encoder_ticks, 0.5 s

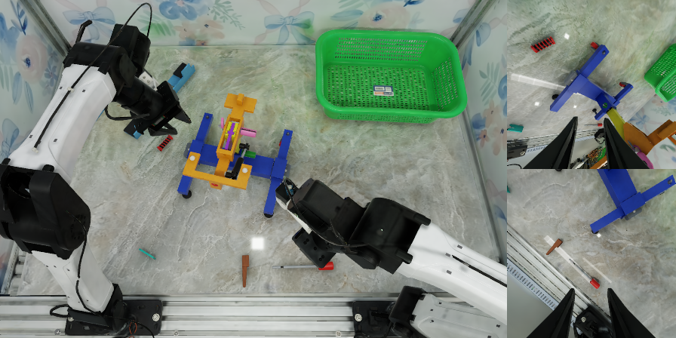R joints 56 69 59 -62 4 10, 150 -101 165, 21 22 -95, 72 -70 0, 45. L joints -10 112 104 -73 24 -40, 389 170 177, 7 -43 -90, 46 -79 41, 38. Camera -2 0 844, 39 1 -92, 0 -100 -1
2690,2831,2722,1343,2089,2160,45,1939,3319,3233,1213,2322,1597,38

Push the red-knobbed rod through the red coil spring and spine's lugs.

2531,2701,2495,1435,1913,1714,46,1955,3354,3179,1290,2212,1917,40
